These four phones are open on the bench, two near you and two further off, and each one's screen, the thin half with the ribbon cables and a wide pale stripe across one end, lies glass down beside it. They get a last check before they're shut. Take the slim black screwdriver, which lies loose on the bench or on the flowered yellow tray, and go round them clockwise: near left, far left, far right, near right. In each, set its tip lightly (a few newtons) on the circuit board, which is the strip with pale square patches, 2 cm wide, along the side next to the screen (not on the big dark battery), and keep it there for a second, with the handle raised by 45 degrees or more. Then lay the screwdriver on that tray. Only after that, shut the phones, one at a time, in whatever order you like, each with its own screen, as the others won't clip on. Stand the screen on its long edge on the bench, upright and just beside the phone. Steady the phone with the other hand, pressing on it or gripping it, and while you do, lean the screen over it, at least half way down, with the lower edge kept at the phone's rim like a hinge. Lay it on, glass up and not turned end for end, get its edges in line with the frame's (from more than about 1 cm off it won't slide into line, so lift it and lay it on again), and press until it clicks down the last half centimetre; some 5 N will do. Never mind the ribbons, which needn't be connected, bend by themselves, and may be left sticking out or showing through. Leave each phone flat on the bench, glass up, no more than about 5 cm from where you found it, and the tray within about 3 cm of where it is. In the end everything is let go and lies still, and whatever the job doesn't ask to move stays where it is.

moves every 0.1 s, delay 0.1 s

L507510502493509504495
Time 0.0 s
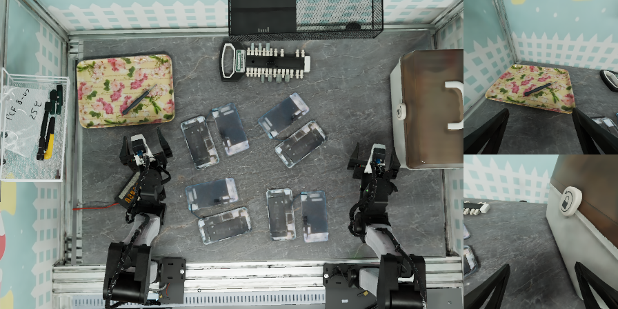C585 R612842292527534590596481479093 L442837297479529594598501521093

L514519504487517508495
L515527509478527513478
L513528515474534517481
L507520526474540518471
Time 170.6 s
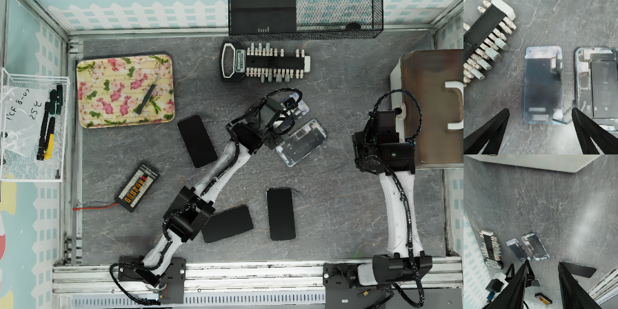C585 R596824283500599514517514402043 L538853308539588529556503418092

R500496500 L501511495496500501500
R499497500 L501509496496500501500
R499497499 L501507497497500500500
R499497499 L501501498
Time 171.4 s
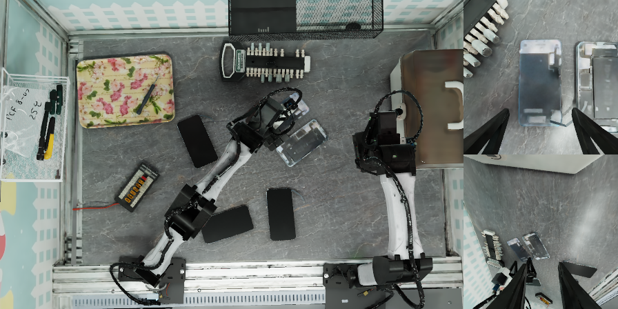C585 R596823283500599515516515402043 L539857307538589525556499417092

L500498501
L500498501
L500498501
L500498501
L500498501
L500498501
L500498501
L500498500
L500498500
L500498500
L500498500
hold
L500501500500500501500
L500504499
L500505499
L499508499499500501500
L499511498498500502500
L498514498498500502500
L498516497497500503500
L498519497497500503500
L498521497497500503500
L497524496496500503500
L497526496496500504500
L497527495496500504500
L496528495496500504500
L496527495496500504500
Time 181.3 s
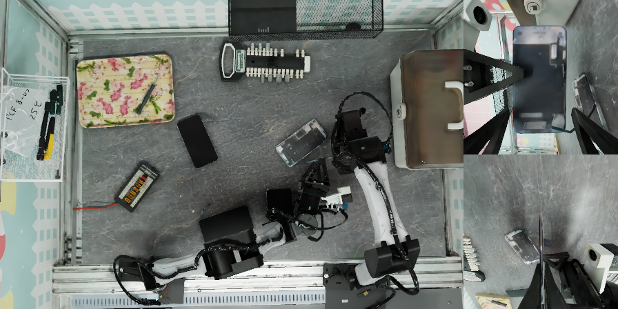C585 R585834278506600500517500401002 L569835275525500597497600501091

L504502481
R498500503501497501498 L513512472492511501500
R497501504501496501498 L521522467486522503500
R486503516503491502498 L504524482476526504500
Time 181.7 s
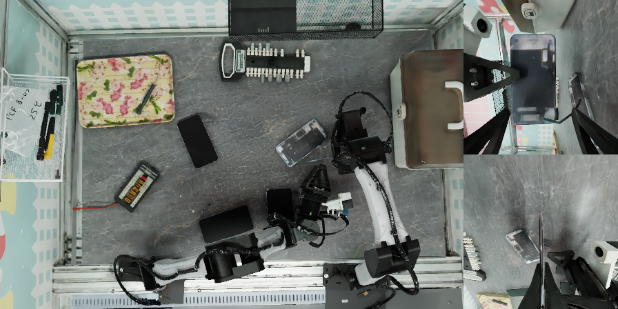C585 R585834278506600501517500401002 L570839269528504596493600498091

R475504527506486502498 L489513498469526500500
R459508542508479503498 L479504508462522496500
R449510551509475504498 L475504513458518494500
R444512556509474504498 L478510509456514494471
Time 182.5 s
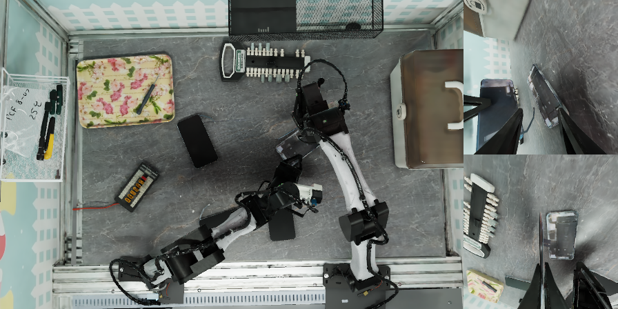C585 R560841306499599514551512415002 L555851276551559563484578439045

R494524501494494497498 L497505497488502497472
R501521494493496497498 L499507492492503499475
R502516495495497498498 L499509492494502500488
R501509498498498499498 L499507494495502500500
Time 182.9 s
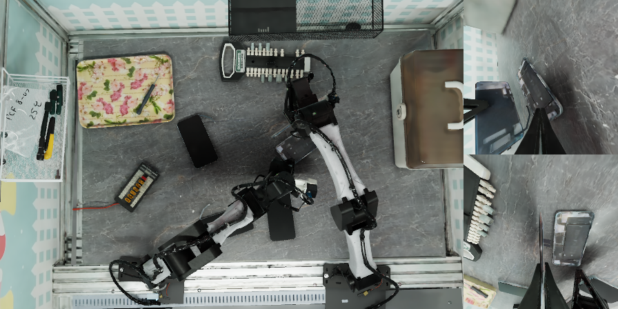C585 R557847307501600509556507418002 L552854277551566555484570431001

R501505500 L499506495496501499500
R501505500 L499505496497501499500
R501505500 L500503497497501499500
R501505500 L501502498
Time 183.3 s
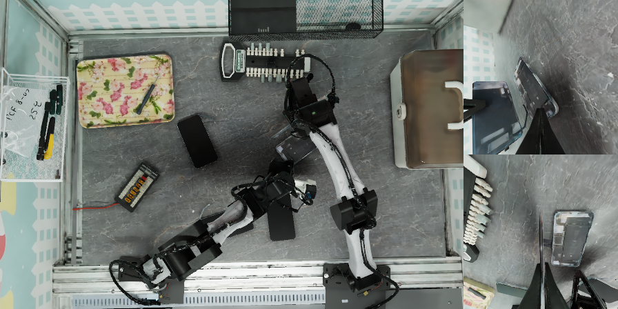C585 R557848307501600508556506418002 L552855276550568554483569430000

R501505500 L501501498
R500505500
R501505500
R500504500
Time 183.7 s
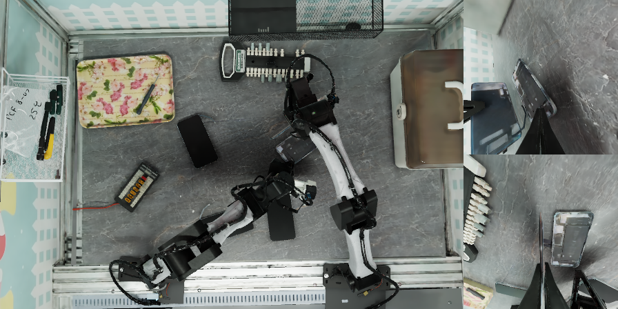C585 R557848307501600508557506418002 L552856276552568552483568429000

R500503501
hold
hold
hold
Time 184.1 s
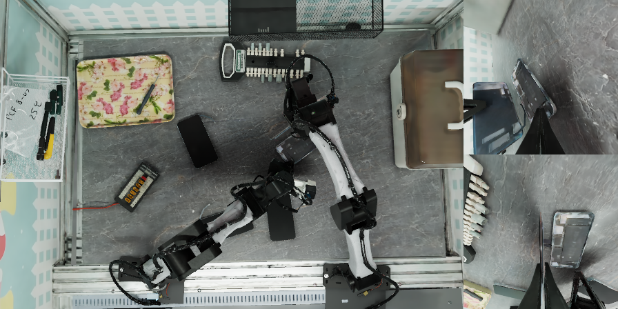C585 R557849307501600507558505418002 L552856276552568552483567428000

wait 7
R504499495498500498498 L499503500
R508499490495500496498 L499506499500500501500
R508499489495500496498 L499509499499500502500
R508499490496500496498 L499511500
R507501492497500497498 L498516498498500503500
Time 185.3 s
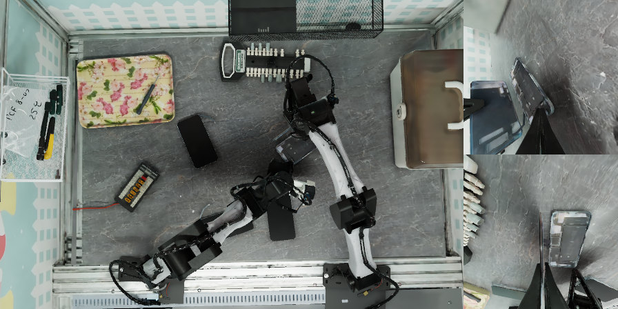C585 R558849305502600505558503418002 L551857275551569551482567428000

R507502494497500497498 L496519497497500504500
R507505494497500497498 L492525493495500507500
R506509493496500496498 L487531490493500509500
R506512493495500496498 L482540486491500512500
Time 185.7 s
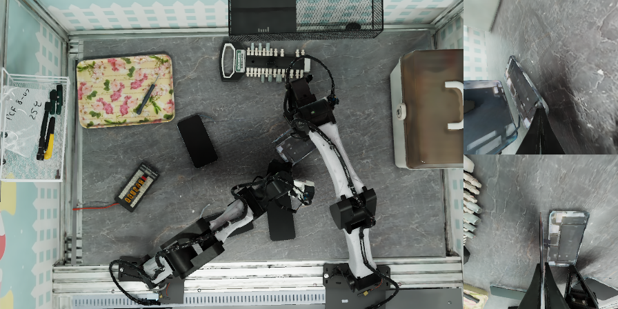C585 R558850305502600504558502418002 L551860275550570551481566427000

R506516493494500496498 L478550482489501515500
R507515493495500496498 L476553481488501516500
R506511494496500496498 L475556480488501517500
R506508494496500497498 L474556480488501517500
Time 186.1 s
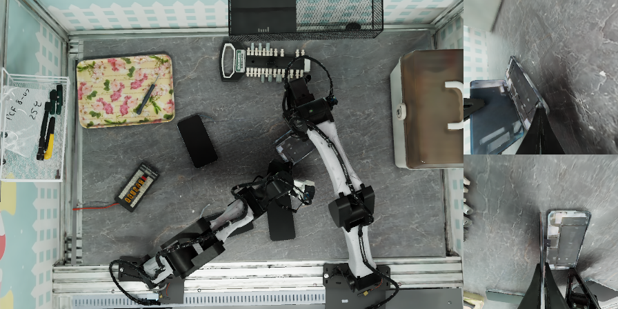C585 R558853304504600501558499418002 L552860275550570551482566427000

R506508494496500497498 L473556479487501517500
R506508494496500497498 L472556479487501518500
R505508494496500497498 L472555478487501518500
R505508494496500497498 L472555478487501518500
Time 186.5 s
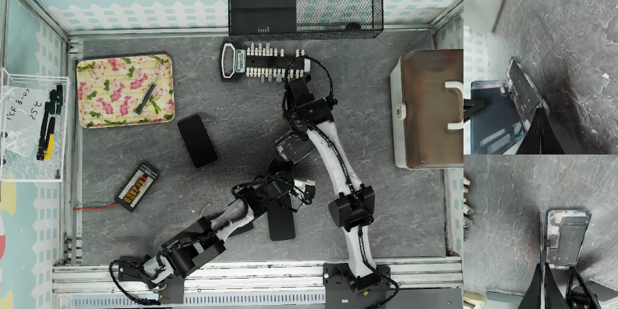C585 R558853304504600501558499418002 L552860276551569551482567428000

R505508494496500497498 L472555478487501518500
R505507494497500497498 L472556478487501518500
R505507494497500497498 L472555478487501518500
R505507494497500497498 L472555478487501518500
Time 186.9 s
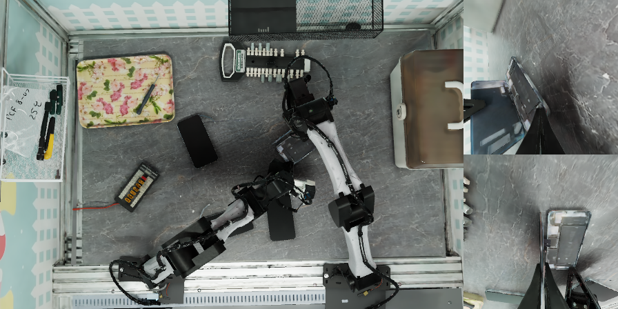C585 R558853304504600501558499419002 L552860276551569551482567428000

R504507494497500497498 L472555478487501518500
R504507494497501498498 L472555478487501518500
R504506495497501498498 L472555478487501518500
R504506495497501499498 L472555478487501518500
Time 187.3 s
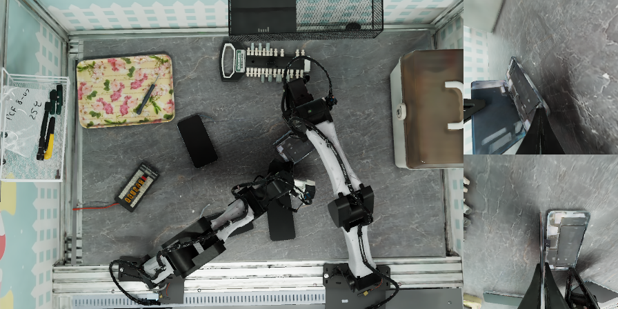C585 R559853304505600502559498419002 L552860276551569551482567428000

R504506495497501499498 L472555478487501518500
R503506495497501499498 L472555478487501518500
R497501508505501504498 L472555478487501518500
R491496522514500509498 L472555478487501518500
R491486522522500514498 L472555478487501518500
R492475523528499519498 L472556478487501518500
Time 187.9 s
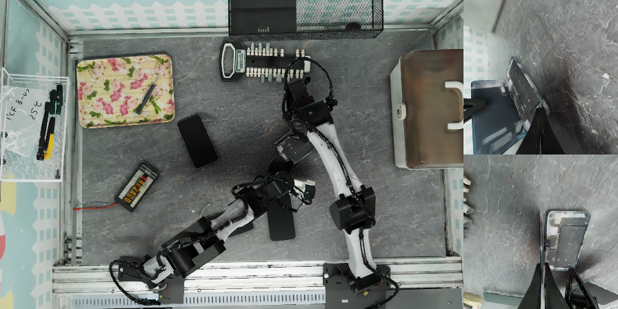C585 R559853304504600504559501419002 L552860276551569551482567428000

R493466522534499522498 L472556478487501518500
R492457524538498524498 L472555478487501518500
R493454522540498526498 L472555478487501518500
R493450521542497527498 L472555478487501518500
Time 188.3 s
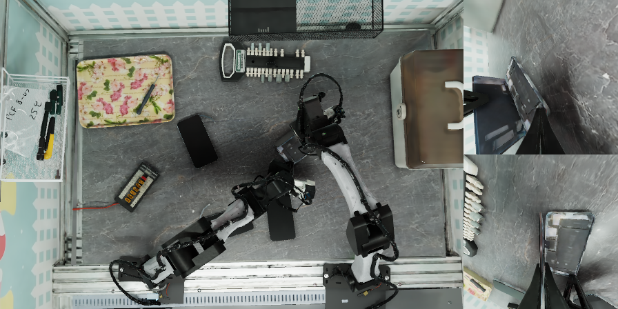C585 R561853302491597523556524421002 L552860276551569551482567428000

R492446521544496527498 L472555478487501518500
R491442521545496527498 L472555478487501518500
R490437522546495527498 L472555478487501518500
R490433521548494528498 L472556478487501518500
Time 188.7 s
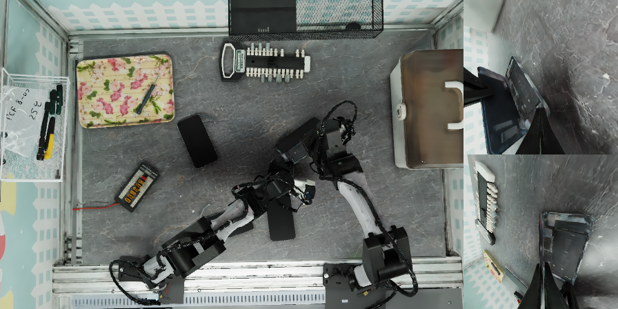C585 R563854298475586545550551430002 L552860276551569551482567428000

R493437516544495525498 L472556478487501518500
R495442511540496523498 L472555478487501518500
R497450507532496518498 L472556478487501518500
R499457504525497513498 L472555478487501518500
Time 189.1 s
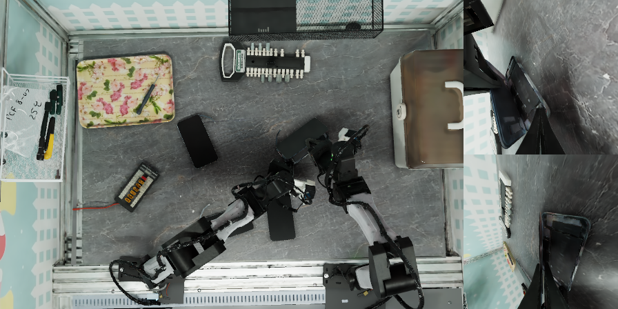C585 R565855296463569562540572443002 L552860276551569551482567428000

R500461504519498510498 L472555478487501518500
R501465503515499507498 L472555478487501518500
R499475504511499506498 L472555478487501518500
R498484504508500505498 L472556478487501518500
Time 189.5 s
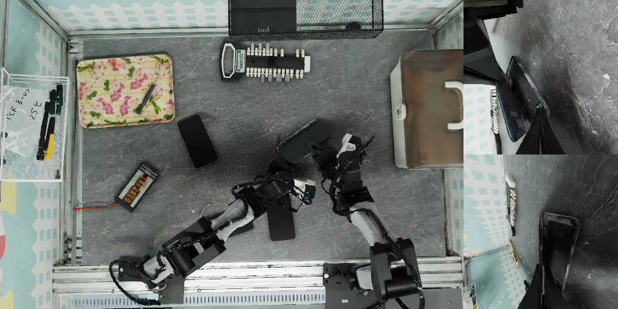C585 R567856294461563567536577448002 L552860276551569551482567428000

R497490503505500504498 L472555478487501518500
R497496502503499503498 L472556478487501518500
R497495501503499503498 L472555478487501518500
R498495500502499503498 L471555478487501518500
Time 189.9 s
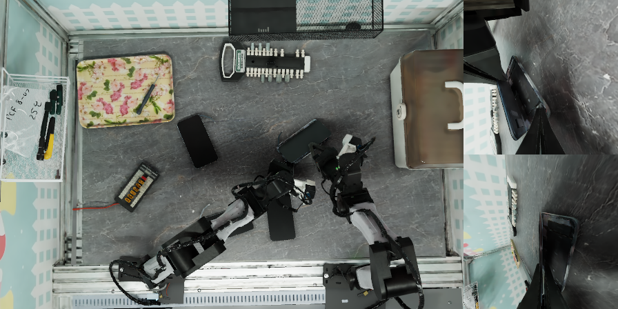C585 R567856294460561568535579450002 L552860276551569551483567428000

R498494499 L471556478487501519500
R498494499 L471556478487501518500
R498494499 L471556478487501518500
R498494499 L471555478487501518500
R498494499 L471556478487501518500
R498494499 L471555478487501518500
R499495500 L471556478487501519500
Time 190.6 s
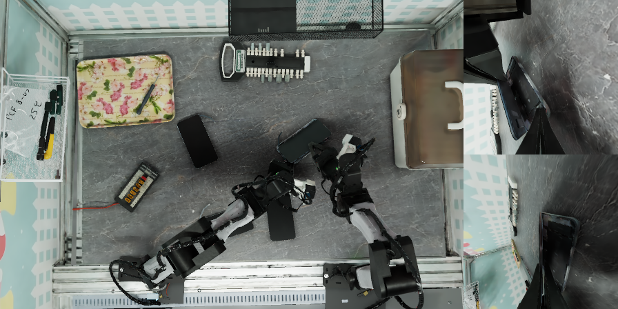C585 R567856294460560569534580450002 L552860276551569551483567428000

R499495500 L471556478487501519500
R499495500 L471556478487501518500
R498495500 L471555478487501518500
R498495500 L471555478487501518500
